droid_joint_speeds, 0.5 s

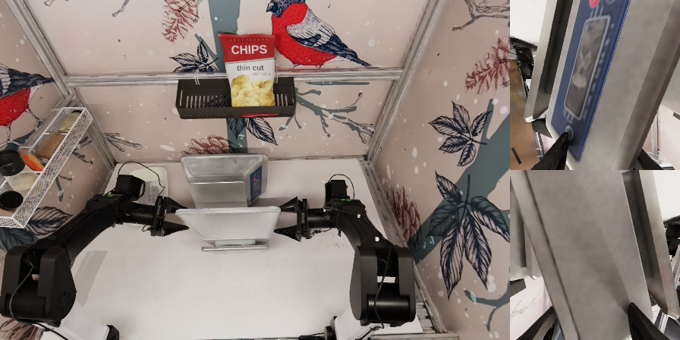R joints -3 89 59 -41 -73 101, 307 -162 196, 15 95 -27, -98 12 -13, 63. L joints -5 94 67 -43 74 -104, 311 112 209, 1 -96 -28, 99 -3 11, 47. Camera -125 -85 900, 67 -1 -74, -3 -100 -1

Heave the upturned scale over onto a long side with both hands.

[0.02, 0.25, 0.24, 0.00, -0.01, 0.02, 0.30, 0.00, 0.22, 0.20, 0.07, 0.02, -0.06, 0.49]
